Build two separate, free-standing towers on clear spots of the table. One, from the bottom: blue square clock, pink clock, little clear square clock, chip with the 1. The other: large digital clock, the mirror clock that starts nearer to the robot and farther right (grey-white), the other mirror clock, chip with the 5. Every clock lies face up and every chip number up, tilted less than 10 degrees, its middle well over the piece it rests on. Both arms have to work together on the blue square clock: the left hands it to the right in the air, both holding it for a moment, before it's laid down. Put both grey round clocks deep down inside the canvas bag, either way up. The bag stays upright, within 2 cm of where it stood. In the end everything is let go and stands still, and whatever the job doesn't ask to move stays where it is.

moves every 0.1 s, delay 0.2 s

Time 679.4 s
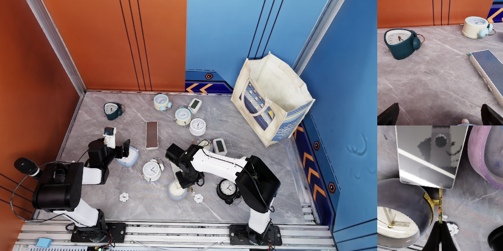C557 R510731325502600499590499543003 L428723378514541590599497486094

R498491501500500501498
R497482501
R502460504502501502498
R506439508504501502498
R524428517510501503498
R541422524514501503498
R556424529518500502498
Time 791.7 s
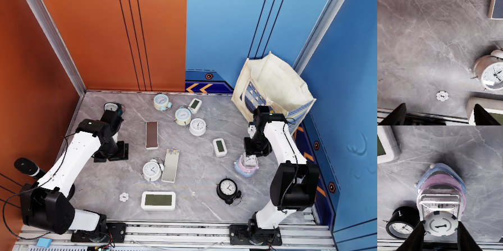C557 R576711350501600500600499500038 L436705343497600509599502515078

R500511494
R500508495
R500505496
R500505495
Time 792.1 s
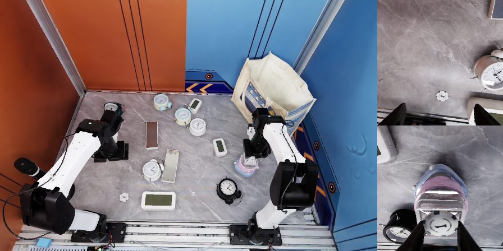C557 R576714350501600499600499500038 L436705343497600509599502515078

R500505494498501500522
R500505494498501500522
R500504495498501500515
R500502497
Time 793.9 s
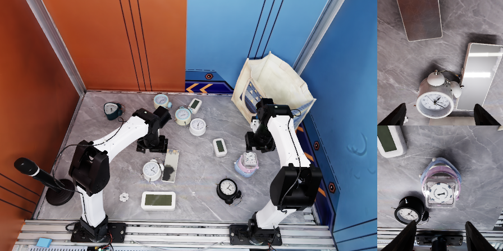C557 R576700349501600498600499500058 L474719359498600502600502498078

R500496502 L529511511496502501500
L520507508498501501500
L508504501
L501503499
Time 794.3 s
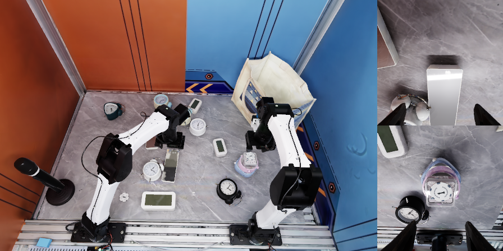C557 R576699349501600498600499500058 L490723366499600501600501492078

L499503497498499502500
L499504497
L499503498
L499503498
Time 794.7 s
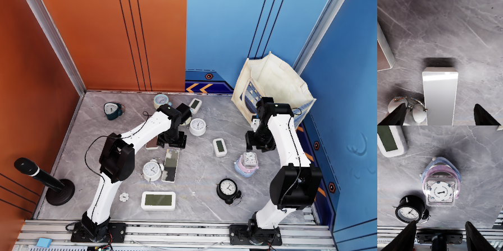C557 R576699349501600498600499500058 L491724367499600501600501492078

L499503498
L500502499
hold
hold
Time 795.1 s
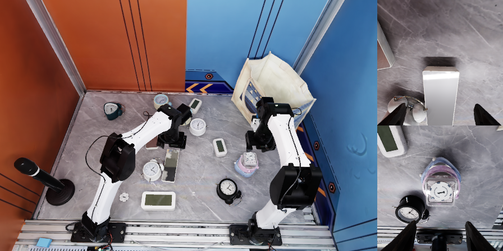C557 R576699349501600498600499500058 L491724366498600499600502492078

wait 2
L502506504501501499500
L505512507503501498500
L505525507503501497500
L504537505502502498500
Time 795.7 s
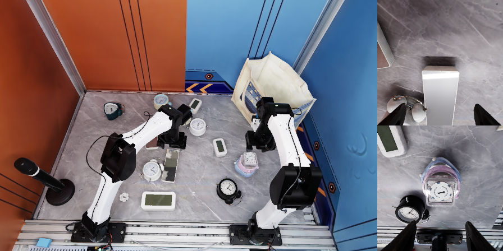C557 R576699349501600498600499500058 L492725367498600499600502492078

L501540502
L502536502501501499500
L501528501500501500500
L499521499
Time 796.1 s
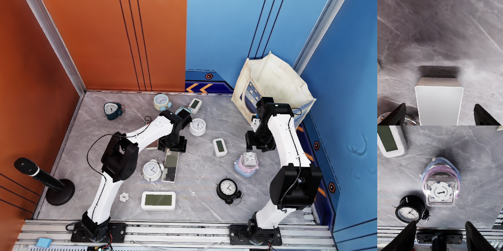C557 R576699349501600498600499500058 L491734366498600499600502492078

L499514499
L498509498
L500504500
L500503500
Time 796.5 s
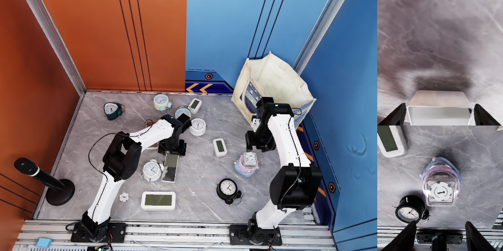C557 R576699349501600498600499500058 L491740366497600499600503492078

L499503499
L499503498
L499503499
L499501499
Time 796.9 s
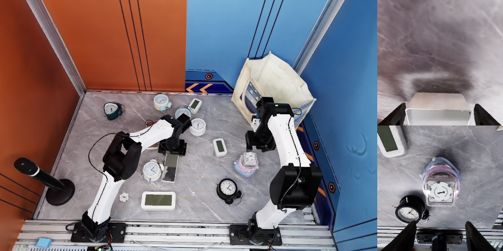C557 R576699349501600498600499500058 L491740366498600499600502492078

hold
hold
L500497501
L500497501
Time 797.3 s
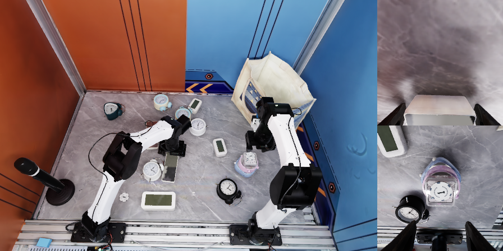C557 R576699349501600498600499500058 L491742366497600499600503492078

L500497501
L500497501500500500460
L500497501500500500460
L500497501500500500460
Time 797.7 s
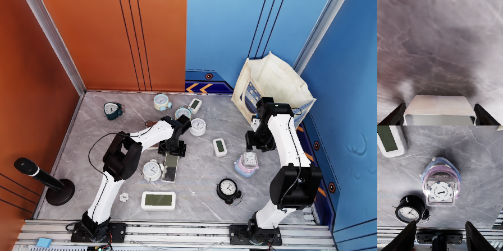C557 R576699349501600498600499500058 L491742366497600499600503491068

L501497501500500500460
L501497500500500500460
L501497501500500500460
L504497499
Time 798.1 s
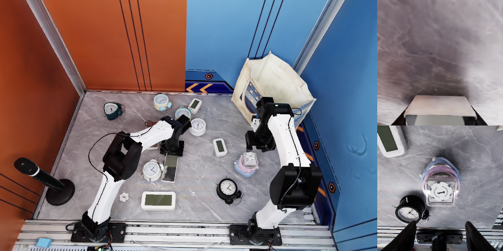C557 R576699349501600498600499500058 L491742366497600499600503491058

L506497498500499500490
L512498496
L515500494
L515502495
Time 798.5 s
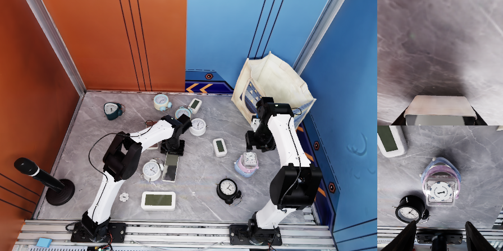C557 R576699349501600498600499500058 L492740366498600500600502491058

L511507496
L504511496497498502490
L500512496497498502490
L498511497497498502490
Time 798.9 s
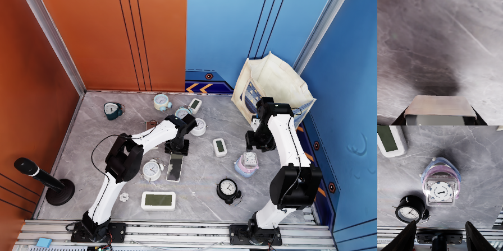C557 R576699349501600498600499500058 L497737365499600501599501489058

L499510498498498502490
L500501499
L501492501499498500490
L501468498500499500490
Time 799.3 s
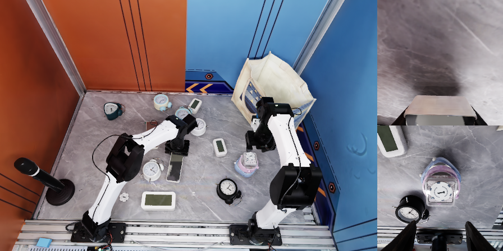C557 R576699349501600498600499500058 L497738365498600500599502489058

L500448494499501500490
L497435475499515501490
L494430456498528502490
L490442429497549503490
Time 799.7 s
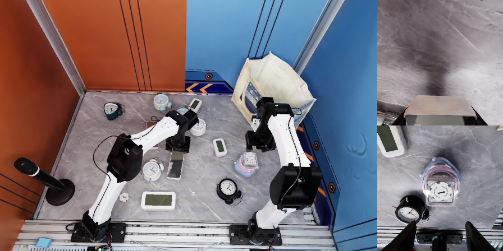C557 R576699349501600498600499500058 L499729366499600501599501489058

L491452416498564502490
L489464410499571502490
L492471414499573501490
L498480421502572499490
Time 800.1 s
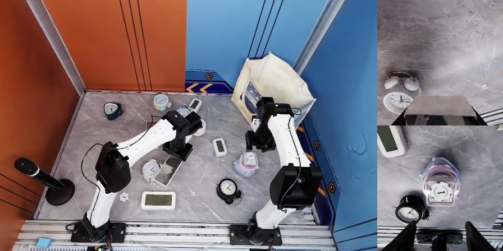C557 R576699349501600498600499500058 L498711345498600500584502446058

L502486426503570497490
L505511443504555495490
L509533461504539493490
L505551481503521495490
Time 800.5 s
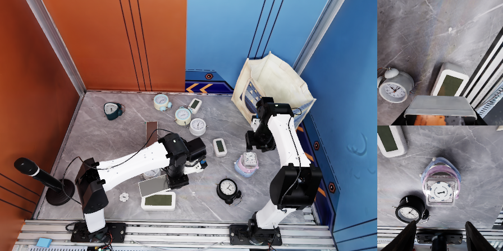C557 R576699349501600498600499500058 L498705316499600501527501404058

L505555495502509496490
L504541500502503497490
L502528501501502498490
L502516502
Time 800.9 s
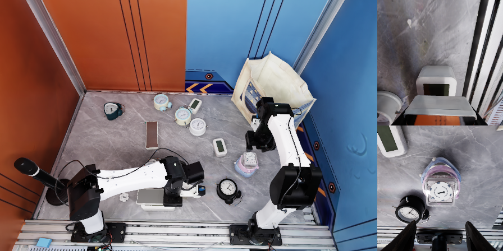C557 R576699349501600498600499500058 L495720307497600501503501400058

L500511501
L500508500
L499507500
L499507500
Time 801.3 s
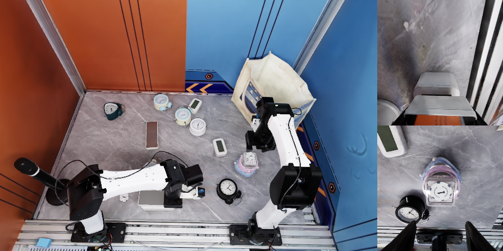C557 R576699349501600498600499500058 L496724307499600501502501400058

L498507500
L498506500
L499504500
L500502500
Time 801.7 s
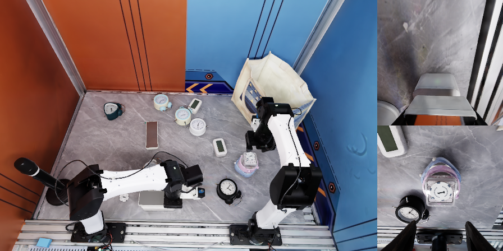C557 R576699349501600498600499500058 L496725307499600501502501400058

hold
hold
hold
hold
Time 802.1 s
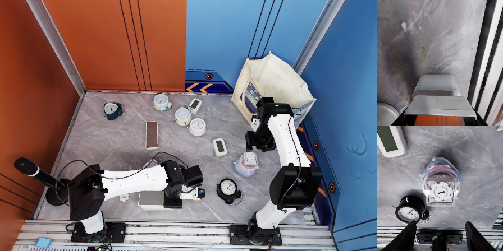C557 R576699349501600498600499500058 L496725307499600501501501400058

L500504502500500499490
L501507504
L501512505
L500513506
L499512504
L498510502500499500490
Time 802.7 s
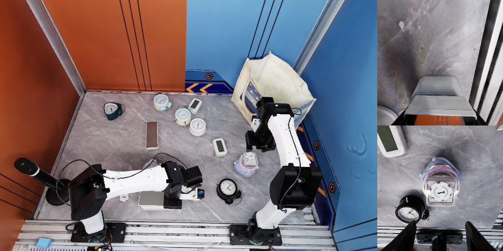C557 R576699349501600498600499500058 L496728307499600501501501400058

L500505502
L501502502
L501502502
L501502502
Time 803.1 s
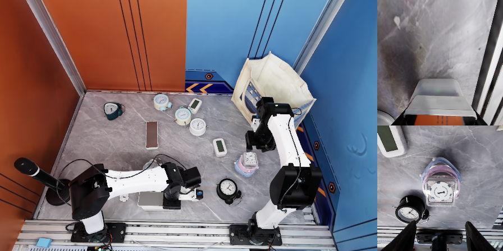C557 R576699349501600498600499500058 L495731308498600501501501400058

L501502502500499500528
L501502502500499500528
L501502502500499500524
hold
hold
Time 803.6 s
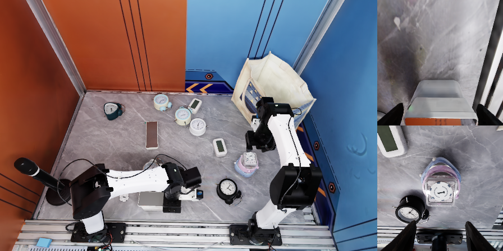C557 R576699349501600498600499500058 L495731308498600501501501400084

hold
L501491500501500499500
L502483501
L501462503501498498500
L500442506501497498500
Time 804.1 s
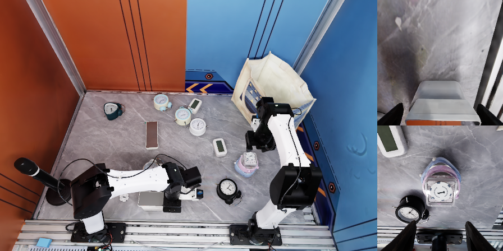C557 R576699349501600498600499500058 L495732308498600501501501400084

L490445527501481498500
L476458545500466500500
L465480560498456501500
L466494564498453501500
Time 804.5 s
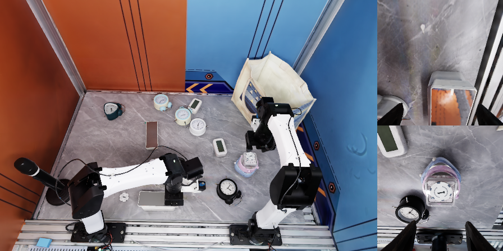C557 R576699349501600498600499500058 L496720314500600503511503401084

L472502565498453501500
L476505565498454501500
L476504566499453501500
L476503565499453500500
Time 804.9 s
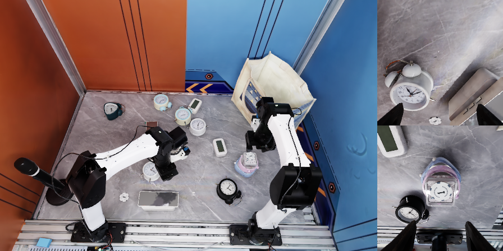C557 R576699349501600498600499500058 L484718338497600501557502418084

L475502564499452501500
L475503562498452501500
L475504560497454501500
L475504557497455501500
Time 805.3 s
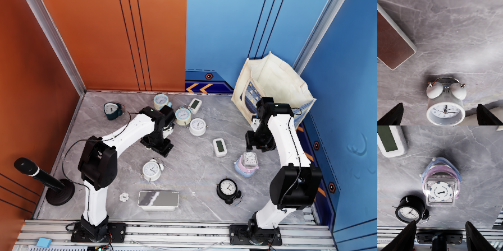C557 R576699349501600498600499500058 L475721363497600499589503455084

L480503548497462501495
L484502539497469501495
L492501526498480500500
L497500518499487499500
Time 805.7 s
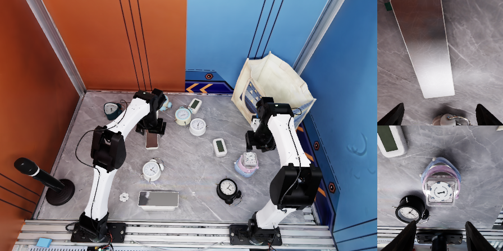C557 R576699349501600498600499500058 L466724386497600499600503498081

L499499505498493499500
L501498499498496499500
L501499495498497500500
L502499496
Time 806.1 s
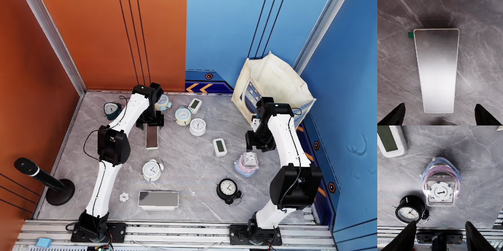C557 R576699349501600498600499500058 L465724393497600500599503511080

L502499497
L502499497
L502499497
L502499498
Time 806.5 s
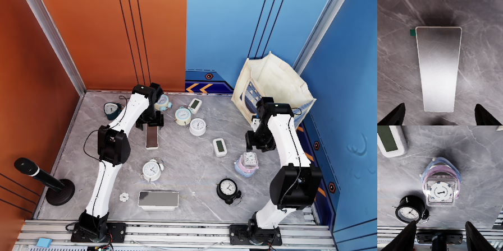C557 R576699349501600498600499500058 L464724393497600499599503512080

L502499500
L502499500
hold
hold
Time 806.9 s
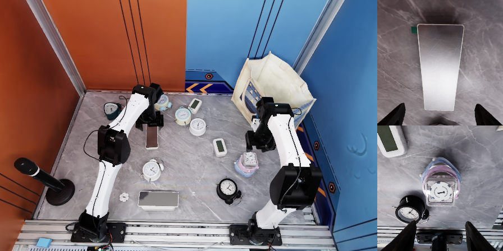C557 R576699349501600498600499500058 L464724392497600499599503513080

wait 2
L502505512508501499500
L505509524516501498500
L504516523519501499500
L503508523524501499500
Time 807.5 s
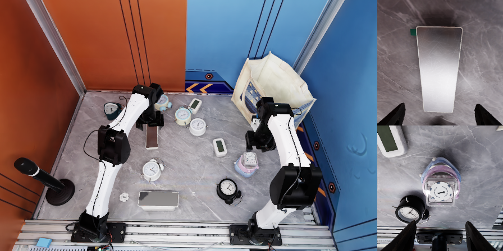C557 R576699349501600498600499500058 L464727393497600499599503513080

L502499519523501499500
L502496515520501499500
L501496514515500499500
L500500510510500500500
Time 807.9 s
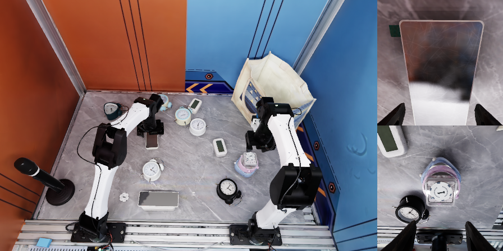C557 R576699349501600498600499500058 L464738392496600506599503512080

L499499508508500501500
L498498505506500501500
L498496504505500501500
L498494504505500501500
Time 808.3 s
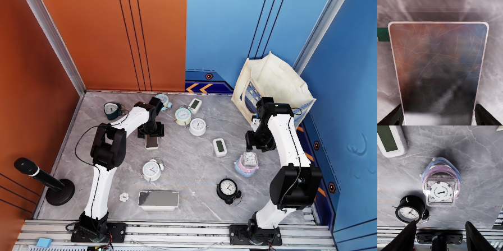C557 R576699349501600498600499500058 L464742392497599511599502512080

L498494504505500501500
L498494504505500501500
L498494504505500501500
L498494504504500501500
L498494504504500502500
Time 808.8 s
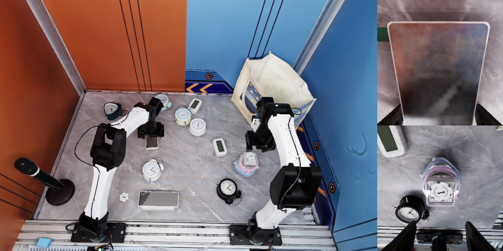C557 R576699349501600498600499500058 L464742392497599511599501512080

L498494503503500502500
L498495502
L499495501
L499495501
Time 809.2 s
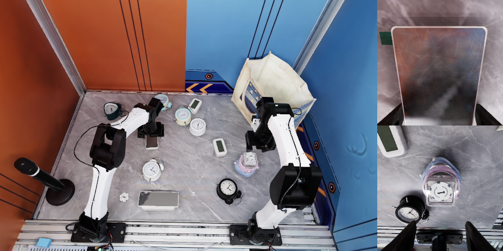C557 R576699349501600498600499500058 L464742393496599514599502512080

L499496500
L500496500
L501496499
L501497499
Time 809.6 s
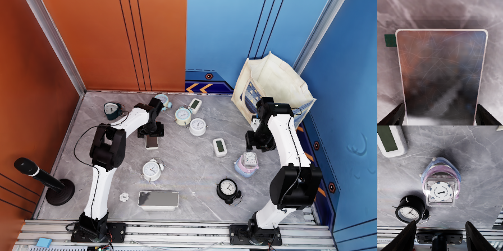C557 R576699349501600498600499500058 L463741393495599515599503512080

L501498499
hold
hold
hold
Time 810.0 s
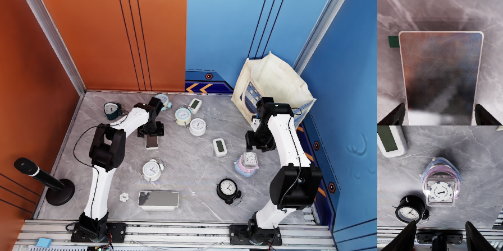C557 R576699349501600498600499500058 L463740394495599515599503512080

L501500500500500499460
L501500501500500499460
L501500501500500499460
L501500500500500499460
L502500500500500499460
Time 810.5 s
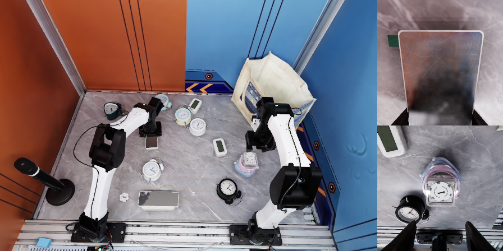C557 R576699349501600498600499500058 L463740393495599515599503512058

L502500500500500499460
L502491501
L501483502501500499490
L502461499502501499490
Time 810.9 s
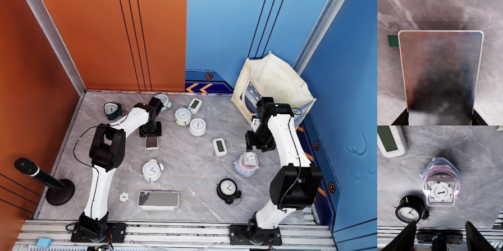C557 R576699349501600498600499500058 L463740393495599515599503512058

L501443494501503500490
L506439473502519500490
L511445452501534500490
L515466428500547501490
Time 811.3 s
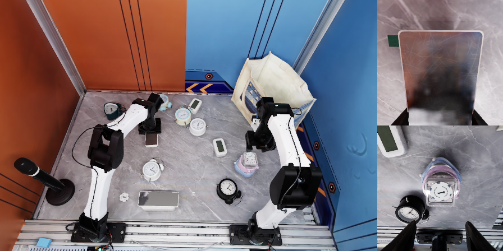C557 R576699349501600498600499500058 L464731393497599516599501511058

L518484420498554502490
L518497419498555503490
L518498423499554502490
L517496425500553500490
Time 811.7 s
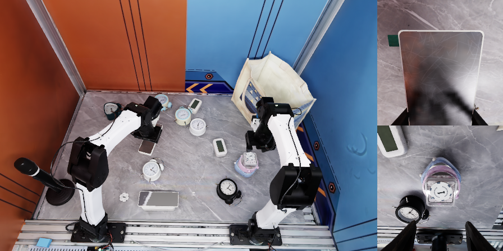C557 R576699349501600498600499500058 L468716370503599516595502469058

L517493425500552499490
L516494424500552499490
L515495422499551501490
L515498423499549501490
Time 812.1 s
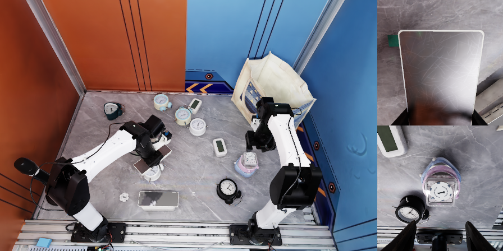C557 R576699349501600498600499500058 L473713343511599512566502425058

L516500427499547500490
L514514443499537500490
L512527457499528500490
L504532475498516501490
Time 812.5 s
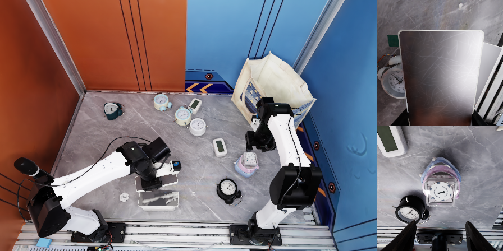C557 R576699349501600498600499500058 L479710318517598507521503402058

L500529488498508502490
L502516498499503500490
L504509500
L504506501
